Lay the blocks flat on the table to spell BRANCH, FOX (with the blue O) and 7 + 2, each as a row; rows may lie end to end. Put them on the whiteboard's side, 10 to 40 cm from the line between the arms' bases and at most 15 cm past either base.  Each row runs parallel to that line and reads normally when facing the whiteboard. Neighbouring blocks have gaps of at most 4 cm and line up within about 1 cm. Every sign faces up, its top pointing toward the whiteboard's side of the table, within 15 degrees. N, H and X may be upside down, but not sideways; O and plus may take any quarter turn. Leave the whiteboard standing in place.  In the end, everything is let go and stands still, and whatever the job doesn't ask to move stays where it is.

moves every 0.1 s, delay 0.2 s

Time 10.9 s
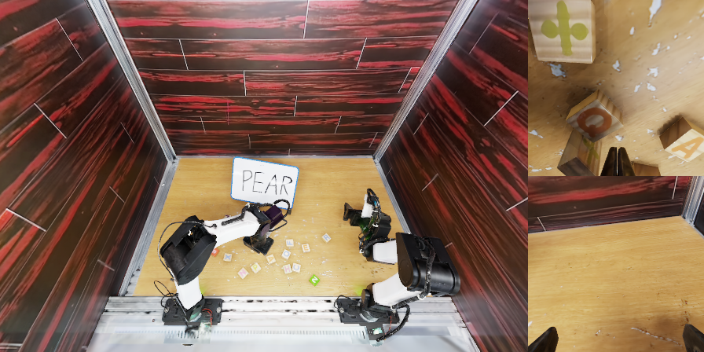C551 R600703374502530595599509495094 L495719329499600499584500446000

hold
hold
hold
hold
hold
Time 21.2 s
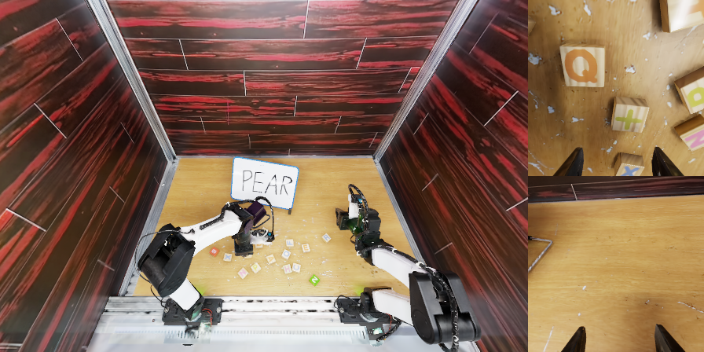C551 R583702366491549587600507507052 L480715329498600499514499401051

R478502483487500498500 L478488522502492498500
R482504482486501498500 L479490521502494498500
R479508478484501497500 L476492521501494499500
R470506475483499496500 L469491528501492499500
R479503482488500497500 L477492523501494499500
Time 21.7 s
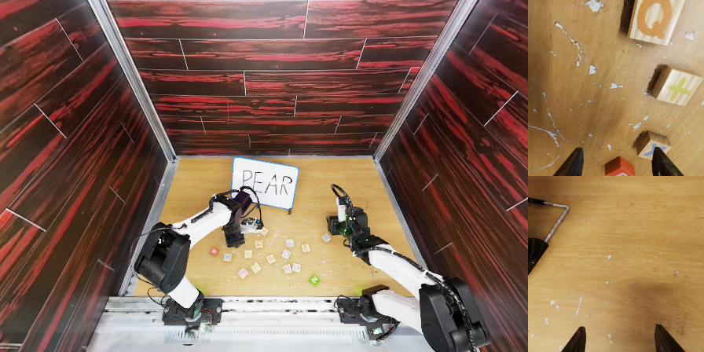C551 R571704359488564576599506511052 L470712337498600499529500404051

R482506481487502496500 L478494521500495499500
R481511479485502495500 L475495521499494500500
R470509475483499495500 L469494527499492499500
R480505482488500496500 L476495521500494499500
R483506482487501495500 L478495518500494499500
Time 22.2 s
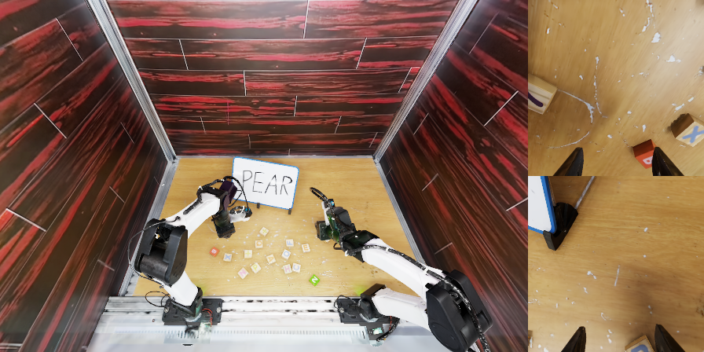C551 R556706351484577562598505519052 L458710348498600500544501410051

R481508479486501494500 L477495518499494499500
R471508476484499493500 L472495524499491499500
R480505481488500495500 L478496519500493499500
R483506481488501494500 L489497509
R481507479487500493500 L498497501
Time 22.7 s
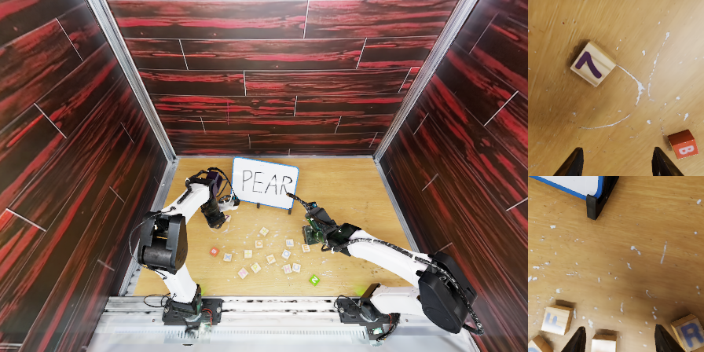C551 R544707345484585550597504523052 L448709356498600500554501416051

R471508476485498493500 L501497501
R480506481488498494500 L501497501
R482507479487499494500 L501497502
R480508476485498493500 L501498502
R470509472483497492500
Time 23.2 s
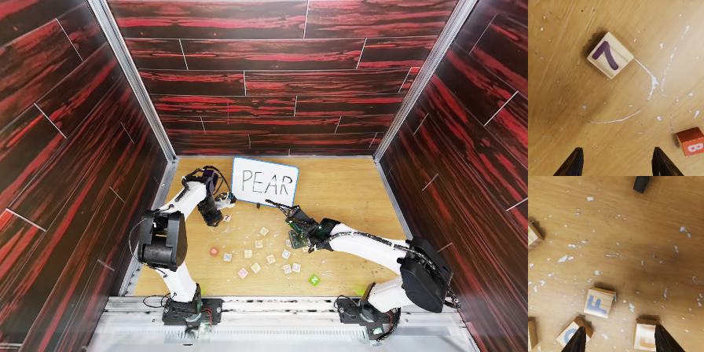C551 R533709339487592538596503527052 L446709357498600500555501417051

R479507476487497494500
R482506476486498493500
R483505475486498492500
R476505475485497492500
R481505475487497492500
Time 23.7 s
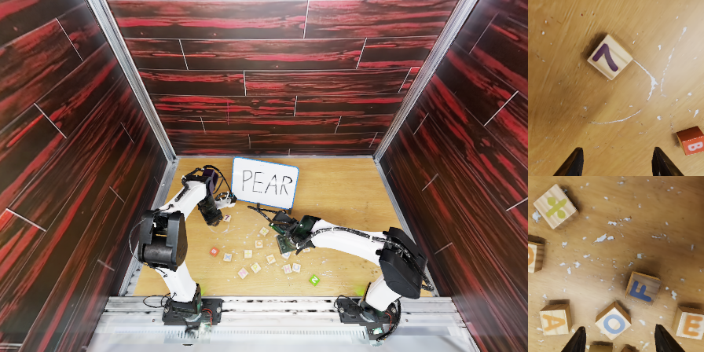C551 R520711332491597522595502532052 L447709357499600500554500416051

R489507477487498492500
R494508480488498492500
R495508482489498492500
R496508482490498492500
R498506484491499493500
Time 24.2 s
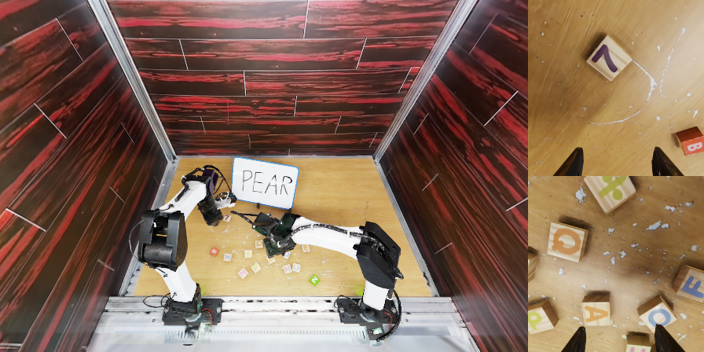C551 R511712327493599511593502536052 L447709357499600500554500416051

R499505486492499493500
R501505487493499494500
R500505487493499494500
R501505487493499494500
R501505488494499494500
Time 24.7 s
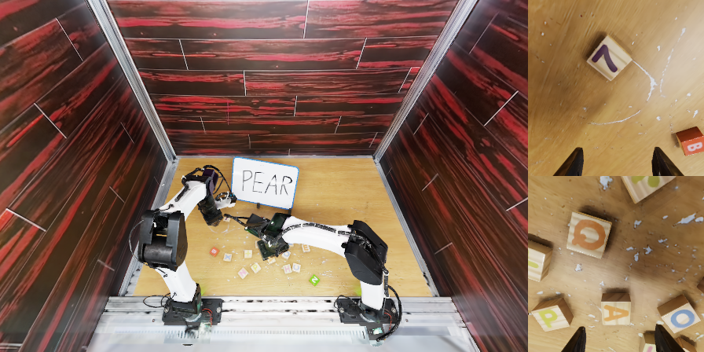C551 R507714324495600505592502539052 L447709357499600500554500416051

R504504490495499494500
R506503491496500494500
R507502492496500495500
R507502493497500495500
R507503493497500495500
